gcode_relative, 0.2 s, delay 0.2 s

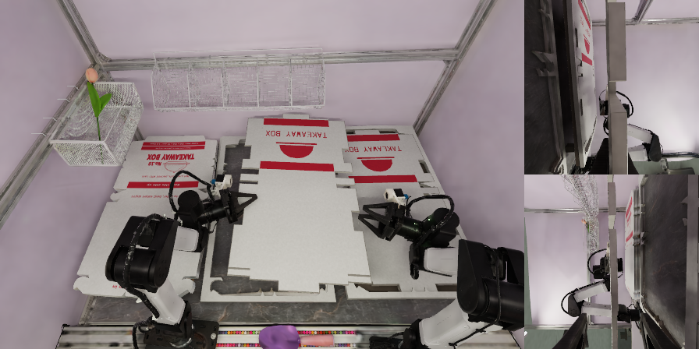R 319 -191 173, 32 95 0, -1 0 -100, 49. L 344 136 178, 40 -91 2, -3 1 100, 7. Camera -93 46 876, 60 8 -79, 9 -100 -3

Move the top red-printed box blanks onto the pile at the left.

T1 G91 G1 X6.0 Y15.9 Z-0.4 A0.2 B0.2 C0.1 S48.6
T2 G91 G1 X0.0 Y0.0 Z0.0 A0.0 B0.0 C0.0 S0.0
